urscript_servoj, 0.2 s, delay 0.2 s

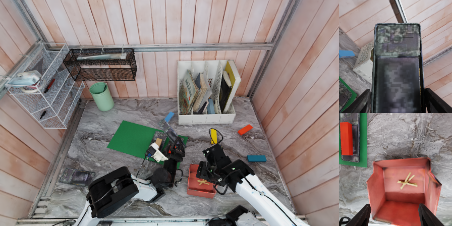R joints 24 54 42 -54 0 45, 194 -219 120, 35 16 -92, -32 -91 -27, 65. L joints -63 129 59 85 -46 -50, 336 -99 171, 94 -28 19, -30 -42 86, 76. Camera -77 -55 889, 63 -4 -78, -9 -100 -2
servoj([0.4111, 0.9511, 0.7254, -0.9436, 0.0025, 0.7831]) # right
rq_move(70) # right
servoj([-1.1068, 2.2543, 1.0354, 1.4917, -0.7998, -0.8731]) # left
rq_move(41) # left

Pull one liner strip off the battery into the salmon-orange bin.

servoj([0.4140, 0.9556, 0.7119, -0.9230, 0.0014, 0.7844]) # right
rq_move(66) # right
servoj([-1.1547, 2.3159, 1.1205, 1.4477, -0.9514, -1.4529]) # left
rq_move(92) # left
